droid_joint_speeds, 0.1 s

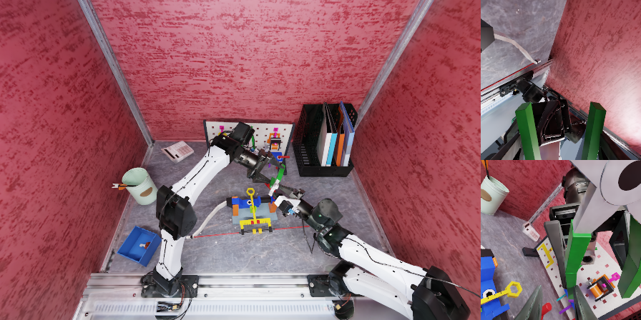R joints 36 56 22 37 -11 -44, 266 -76 258, 69 73 4, 49 -50 71, 30. L joints -33 117 120 -60 61 -64, 307 -73 291, -27 -87 -41, 35 -48 80, 70. Camera -111 64 879, 63 -2 -77, -1 -100 2

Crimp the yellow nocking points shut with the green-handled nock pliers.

[-0.01, -0.01, 0.01, -0.06, 0.00, 0.02, 0.69, 0.00, 0.00, 0.01, 0.02, 0.00, 0.00, 0.30]
